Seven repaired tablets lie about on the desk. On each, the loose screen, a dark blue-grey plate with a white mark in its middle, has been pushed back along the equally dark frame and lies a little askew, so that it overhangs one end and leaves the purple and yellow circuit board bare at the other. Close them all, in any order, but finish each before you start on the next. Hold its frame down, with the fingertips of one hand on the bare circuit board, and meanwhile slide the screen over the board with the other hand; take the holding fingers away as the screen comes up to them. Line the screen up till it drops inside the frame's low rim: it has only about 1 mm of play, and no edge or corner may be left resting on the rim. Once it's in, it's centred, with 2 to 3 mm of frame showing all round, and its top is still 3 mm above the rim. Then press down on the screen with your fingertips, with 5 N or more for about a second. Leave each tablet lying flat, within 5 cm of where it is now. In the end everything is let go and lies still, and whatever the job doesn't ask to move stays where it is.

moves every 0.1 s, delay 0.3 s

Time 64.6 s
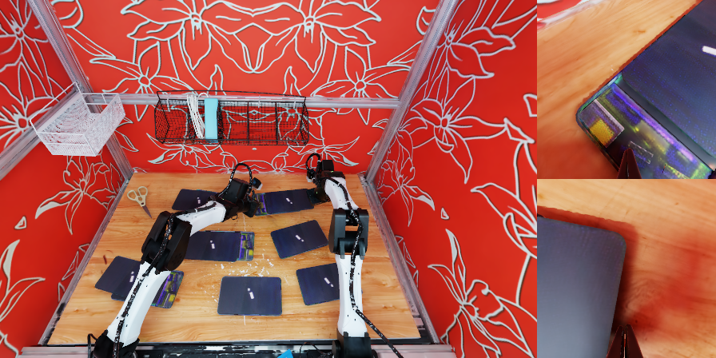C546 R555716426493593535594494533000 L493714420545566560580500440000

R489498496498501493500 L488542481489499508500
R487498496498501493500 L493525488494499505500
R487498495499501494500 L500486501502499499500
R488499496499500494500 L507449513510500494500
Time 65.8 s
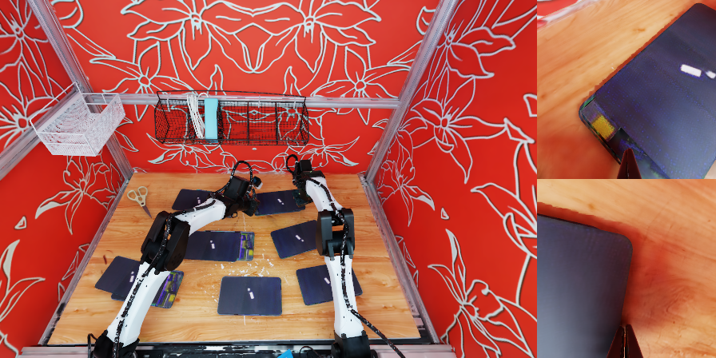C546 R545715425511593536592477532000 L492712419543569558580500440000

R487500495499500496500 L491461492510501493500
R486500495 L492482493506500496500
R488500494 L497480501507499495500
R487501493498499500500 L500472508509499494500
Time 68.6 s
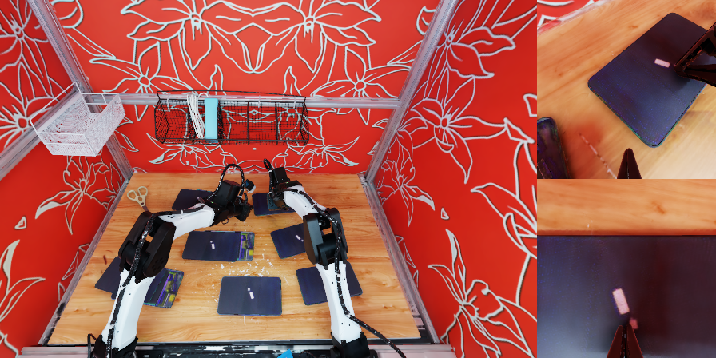C546 R515713419490588546599503516000 L486706409545567559580500440000

R515581459475500493500 L501497501
R514580459476500493500 L501497501
R514580459475500493500 L501498501
R514580459475500493500 L501498501
R514580460476500493500 L501498501
R514579462477500493500 L501498501
R505515493497501498500
R496452523517501503500
R498441519515501503500
R499432514513501502500
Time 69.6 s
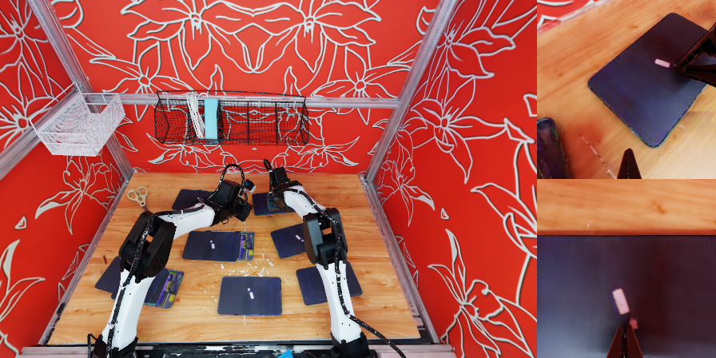C546 R515713419490588546599503516000 L486706409545567559580500440000

R505460501505501499500
R511498489497500497500
R512516485493500496500
R510522487493500496500
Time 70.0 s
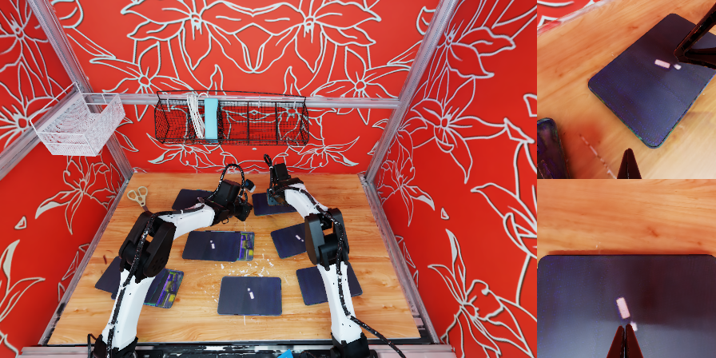C546 R514703422488583554599503516000 L486706409545567560580500440000

R506509494497499497500
R505504499
R505504499
R504503499
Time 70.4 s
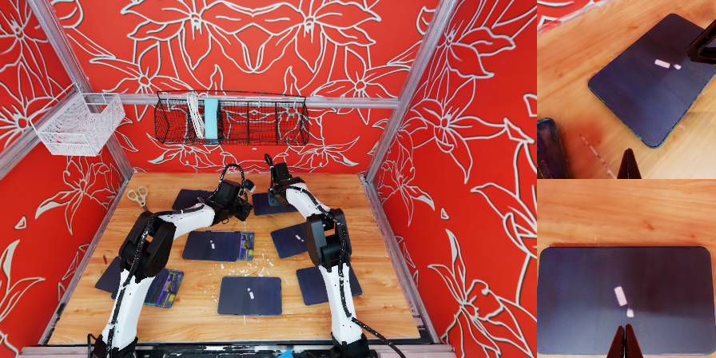C546 R515705419490586550599502516000 L486706409545567560580500440000

R503503499
R503503499
R502501500
R502501500
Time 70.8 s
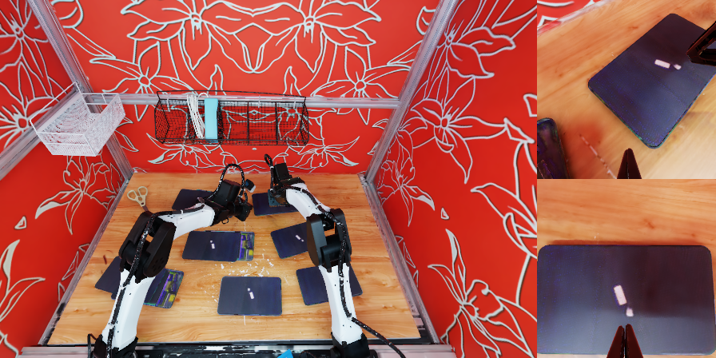C546 R515706418490586549599502517000 L486706409545566560580500440000

hold
hold
R490486503504497503500 L489481501498497500500
R479471505508493505500 L479463503496493500500
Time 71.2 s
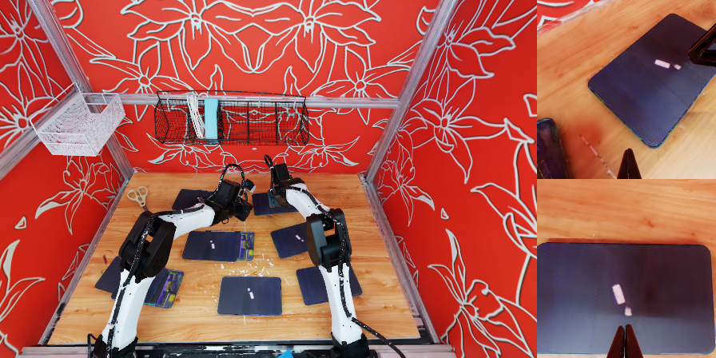C546 R516706418491587549599500517000 L486706409545566560580500440000

R464461506514488507500 L452468493485488506540
R452451508519485509500 L429474482476483512540
R427452504523478510500 L409496468464480518540
R408456502525473511500 L399516458455479522540
R395485496522468510500 L399519456453479522540
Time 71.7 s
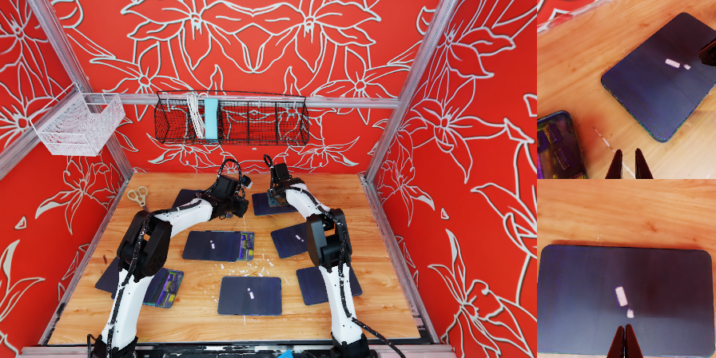C546 R514705419489585552598500521000 L480703410540572557584497445026

R390510491518466509500 L401521455453480521531
R402502497518471509500 L418525462460483517514
R416493504518477509500 L434524469468486513506
R445505504512485507500 L459533476478491509500
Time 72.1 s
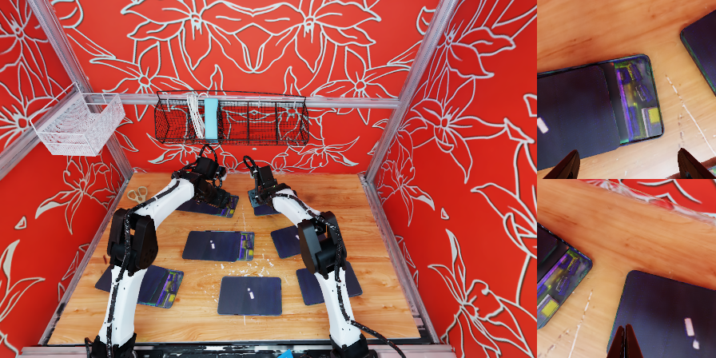C546 R485697416465571561587501549000 L449699410514593535595497469090

R465514502508490506500 L476542483484495506500
R480519501504494505500 L489541483488498504500
R487528500501496503500 L494538485490499503500
R497529501499499501500 L500530481490501502500
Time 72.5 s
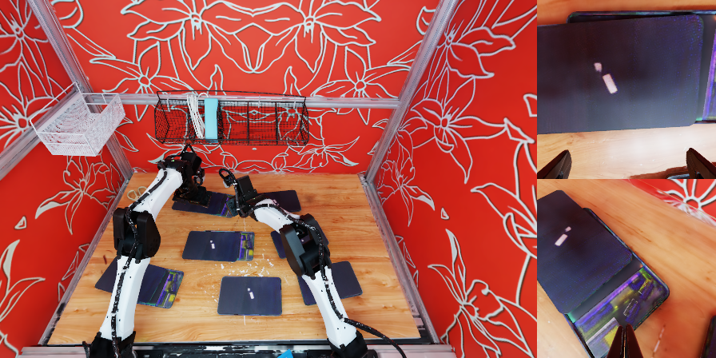C546 R467703414453566558577499564000 L432704409503598519598500482095

R504526503498502500500 L505523478490503501500
R503516504 L505517479491503500500
R500509505 L504515480491503500500
R499507505 L503510482492503500500
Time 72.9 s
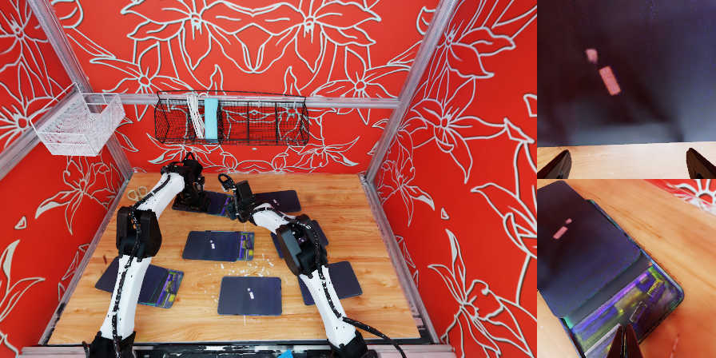C546 R466710414452566557576499565000 L431712407502599514598501482095

R498507504 L503508484493502500500
R498507504 L503508484493502501500
R498506503 L502508484493502501500
R499503503 L502508484493502501500
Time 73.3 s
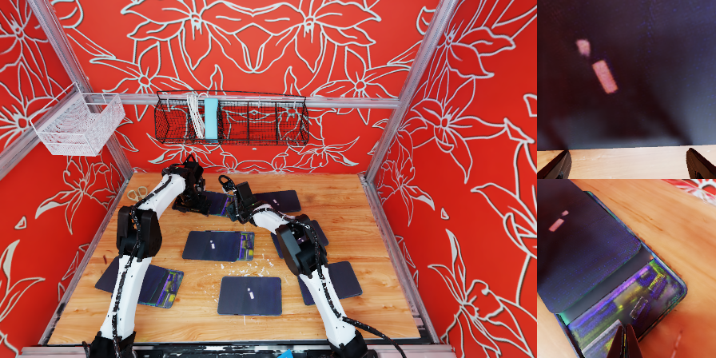C546 R466712413452567557576499565000 L431714406501599512598501482095

R499499502 L501507487494502500500
R499498501 L501507488495501500500
L500502494
hold
